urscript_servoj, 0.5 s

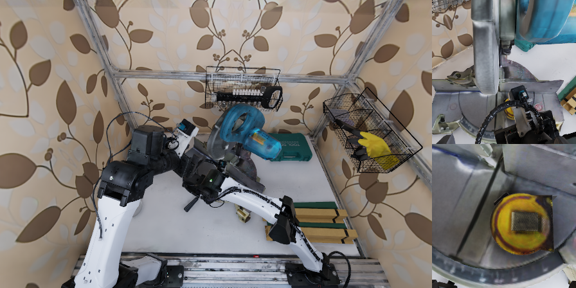R joints 63 134 134 -84 37 82, 307 68 162, 58 -20 -79, -36 -93 -3, 95. L joints -19 75 112 -71 20 12, 272 152 439, 63 -58 -52, -67 -74 1, 72. Camera -92 96 909, 65 -2 -76, -1 -100 2
servoj([1.0942, 2.3391, 2.3395, -1.4637, 0.6525, 1.4391]) # right
rq_move(0) # right
servoj([-0.3298, 1.3079, 1.9469, -1.2330, 0.3476, 0.2164]) # left
rq_move(62) # left

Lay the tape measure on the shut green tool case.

servoj([1.0872, 2.3456, 2.3399, -1.4976, 0.6592, 1.4480]) # right
